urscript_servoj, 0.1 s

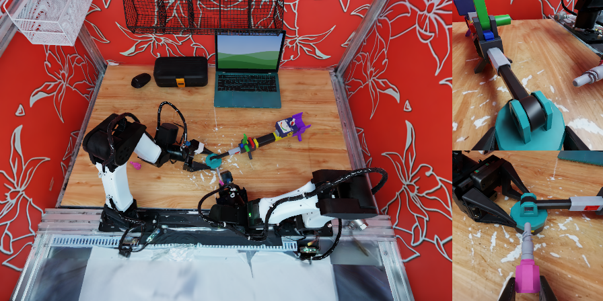R joints 93 85 29 0 54 53, 123 -25 59, 80 35 -49, 39 -92 -1, 20. L joints -22 113 32 38 68 42, 234 38 28, -10 -96 -27, -99 11 -2, 61. Camera -154 -33 869, 46 0 -89, 2 -100 1
servoj([1.6206, 1.4851, 0.5026, -0.0076, 0.9490, 0.9235]) # right
rq_move(201) # right
servoj([-0.3846, 1.9695, 0.5540, 0.6621, 1.1816, 0.7317]) # left
rq_move(93) # left

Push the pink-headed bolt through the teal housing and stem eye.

servoj([1.5673, 1.5212, 0.4836, 0.1093, 0.9095, 0.8301]) # right
rq_move(212) # right
rq_move(121) # left
